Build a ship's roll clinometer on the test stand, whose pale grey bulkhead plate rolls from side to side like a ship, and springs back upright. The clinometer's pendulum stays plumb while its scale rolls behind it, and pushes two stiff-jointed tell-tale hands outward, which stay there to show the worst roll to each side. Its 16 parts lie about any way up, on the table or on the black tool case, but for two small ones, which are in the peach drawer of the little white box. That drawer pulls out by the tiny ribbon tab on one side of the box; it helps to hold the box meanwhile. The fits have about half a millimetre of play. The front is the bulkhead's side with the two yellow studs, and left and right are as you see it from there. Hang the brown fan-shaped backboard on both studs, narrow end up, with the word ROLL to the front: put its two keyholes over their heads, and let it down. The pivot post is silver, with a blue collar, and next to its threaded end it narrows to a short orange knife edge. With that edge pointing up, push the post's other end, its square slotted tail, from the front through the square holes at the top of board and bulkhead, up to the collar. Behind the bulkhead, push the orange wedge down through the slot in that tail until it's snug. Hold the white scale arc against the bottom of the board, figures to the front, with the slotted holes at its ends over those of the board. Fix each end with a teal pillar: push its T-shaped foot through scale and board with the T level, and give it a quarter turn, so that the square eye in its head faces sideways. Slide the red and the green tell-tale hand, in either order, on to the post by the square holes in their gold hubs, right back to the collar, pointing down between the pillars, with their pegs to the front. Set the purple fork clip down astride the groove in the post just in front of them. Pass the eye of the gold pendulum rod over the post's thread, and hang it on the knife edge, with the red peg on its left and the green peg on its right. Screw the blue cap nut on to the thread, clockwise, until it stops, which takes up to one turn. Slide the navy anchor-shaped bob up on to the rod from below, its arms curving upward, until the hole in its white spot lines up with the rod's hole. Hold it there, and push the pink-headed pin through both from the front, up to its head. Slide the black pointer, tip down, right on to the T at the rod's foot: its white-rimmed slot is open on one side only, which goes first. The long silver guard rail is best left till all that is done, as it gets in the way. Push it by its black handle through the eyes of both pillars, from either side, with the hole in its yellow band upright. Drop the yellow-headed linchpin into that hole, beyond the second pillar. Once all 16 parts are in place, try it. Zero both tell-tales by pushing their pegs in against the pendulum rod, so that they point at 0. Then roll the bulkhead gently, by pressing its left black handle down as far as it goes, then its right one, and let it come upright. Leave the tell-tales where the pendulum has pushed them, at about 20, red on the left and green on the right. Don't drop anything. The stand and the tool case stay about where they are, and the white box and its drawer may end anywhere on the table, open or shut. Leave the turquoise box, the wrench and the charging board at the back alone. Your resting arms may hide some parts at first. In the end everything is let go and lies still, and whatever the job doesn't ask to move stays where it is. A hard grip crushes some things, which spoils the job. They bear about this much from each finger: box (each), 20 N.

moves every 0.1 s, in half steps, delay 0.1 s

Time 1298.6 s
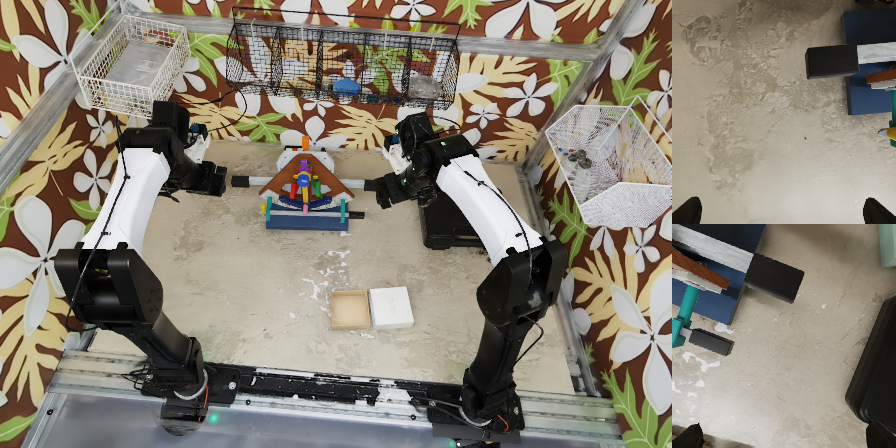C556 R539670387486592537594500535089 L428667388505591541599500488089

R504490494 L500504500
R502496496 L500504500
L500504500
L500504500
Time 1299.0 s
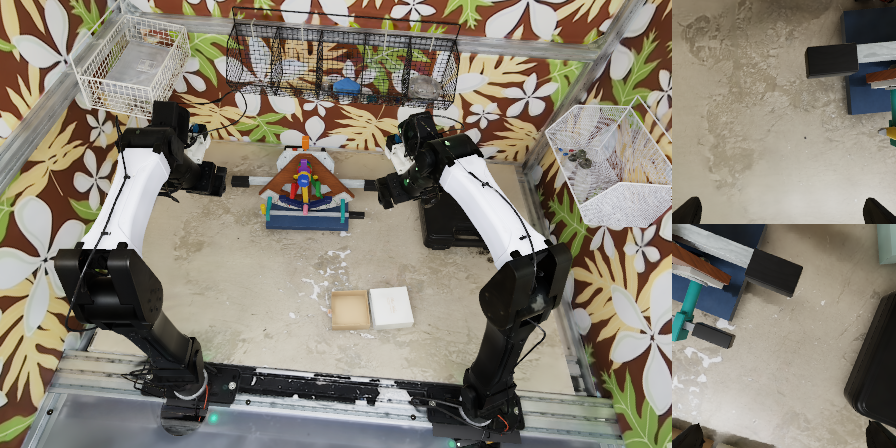C556 R540669386486592537594500535089 L428667388505591541599500488089

L500504500
L500504500
L500504500
L500504500
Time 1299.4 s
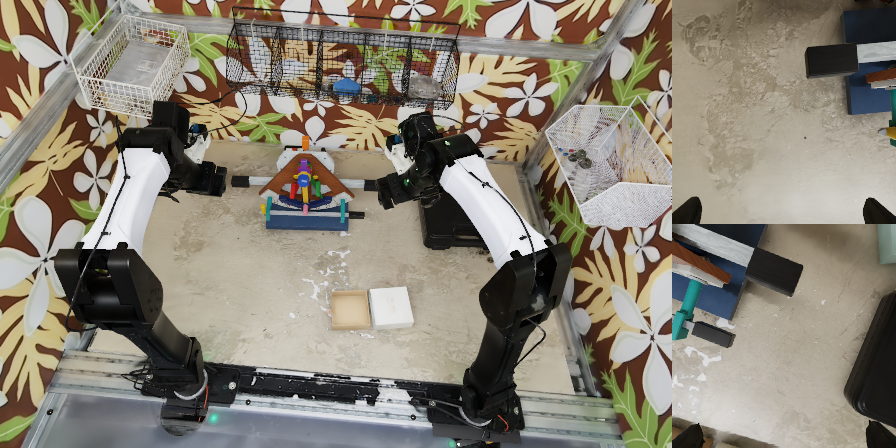C556 R540669386486592537593500536089 L428667388505591541599500488089

L500504500
L500504500
hold
L500504500
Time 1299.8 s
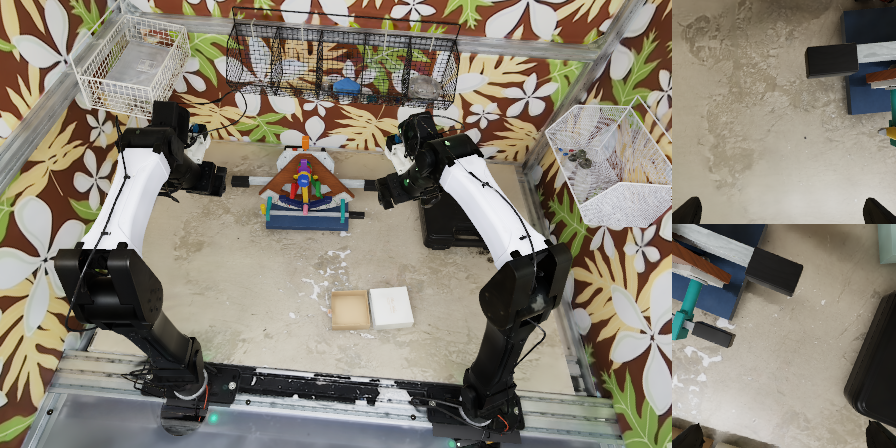C556 R540669386486592537593500536089 L428667388505591541599500488089

hold
hold
hold
hold
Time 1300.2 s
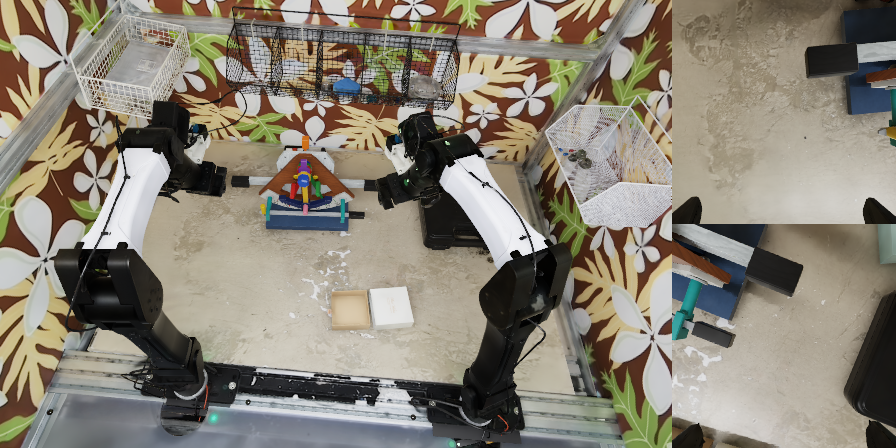C556 R540669386486592537593500536089 L428667388505591541599499488089

done
